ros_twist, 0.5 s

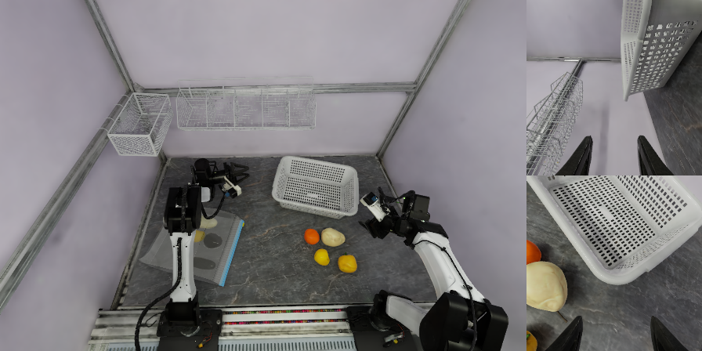R 296 -316 147, 63 29 -72, 59 -78 20, 64. L 532 135 139, 22 -97 0, -1 0 -100, 43. Camera -116 78 886, 64 -2 -77, -2 -100 0

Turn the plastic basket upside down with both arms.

right_twist: {linear: {x: 0.086, y: -0.035, z: 0.035}, angular: {x: -0.17, y: -0.57, z: 0.34}}
right_gripper: {position: 0.057}
left_twist: {linear: {x: 0.000, y: 0.000, z: 0.000}, angular: {x: 0.00, y: 0.00, z: 0.00}}
left_gripper: {position: 0.044}
